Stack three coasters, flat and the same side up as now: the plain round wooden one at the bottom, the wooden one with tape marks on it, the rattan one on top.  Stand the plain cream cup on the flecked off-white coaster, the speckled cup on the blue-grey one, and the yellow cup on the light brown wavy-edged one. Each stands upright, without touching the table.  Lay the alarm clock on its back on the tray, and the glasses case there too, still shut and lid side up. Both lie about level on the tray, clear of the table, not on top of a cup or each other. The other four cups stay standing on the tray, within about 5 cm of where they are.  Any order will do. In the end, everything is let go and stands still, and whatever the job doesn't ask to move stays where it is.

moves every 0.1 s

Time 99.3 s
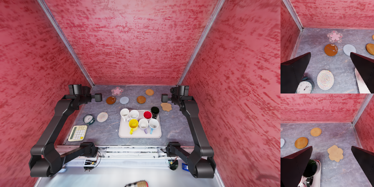C551 R565633352501565576600500499086 L412634354502566575600498499086

R497505507 L508505498496503501460
R495509514 L516511496492506503460
R491517525500498500500 L531519493487511505460
R487523533 L541526491482515507477
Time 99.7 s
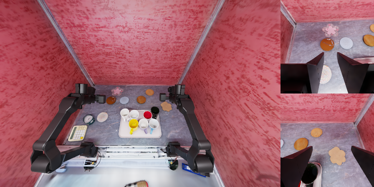C551 R563638359500565576600500500086 L421639351507576565599501488027

R484530542501497500500 L550531488477519509500
R482533548501497500500 L555534486475521510500
R481535551501497500500 L557536485474522510500
R481534550501497500500 L557536486474521510500
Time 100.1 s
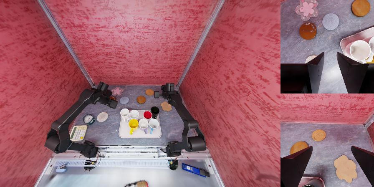C551 R555652378496565576600500505086 L443653345509594532591505459027

R481534550501497500500 L550531488477519508500
R481532550501497500500 L544527489481517507500
R481533550501497500500 L530518492487512505500
R481534551501497500500 L521512495491508504500
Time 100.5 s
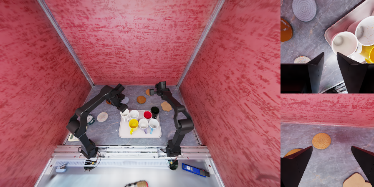C551 R548667398493564576600500509086 L459663341504600507580501440027

R480534551501497500500 L509505499496503501500
R481533550501497500500 L502501500
R481533549501497500500 L500500500
R481532550501497500500
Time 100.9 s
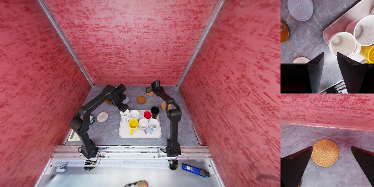C551 R541682418490564576599500513086 L460664341504600504579499439027

R483528543500497500500
R486523537500497500500
R490516526
R494510518
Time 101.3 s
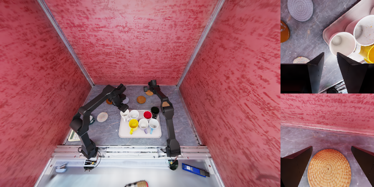C551 R535691430488564576599500516086 L460663341504600504579499439027

R497505508
R499499503
hold
R500498501
R500498501
hold
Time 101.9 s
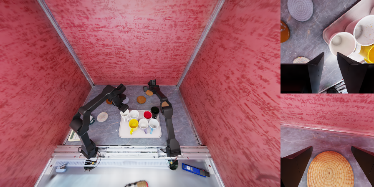C551 R535692432488564576599500516086 L460663341504600504579499439027

hold
hold
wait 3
R499509499501499501500 L501510500
R496517498 L503520501499500501500
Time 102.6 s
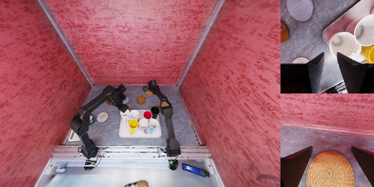C551 R535694432487563576599500517086 L460666341504600504579499439027

R497520498 L504525502
R500517498 L505526502
R503510491496502500500 L503526502
R505505483492503499500 L502524502
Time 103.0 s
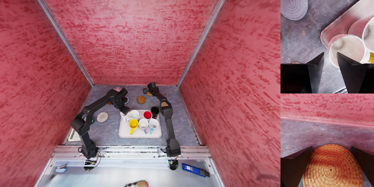C551 R535700429488566574599501516086 L462676342503600503579499439027

R507501476489505499500 L501520502
R509501472487505499500 L501518502
R511503470486506499500 L501510501
R509503470486506499500 L500503501
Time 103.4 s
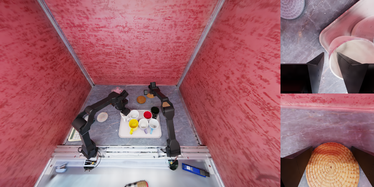C551 R538700418493578562600501509086 L462682342503600503579499439027

R509502470486506499500
R509502470486505499500
R507501470487505499500
R506503469488506499500
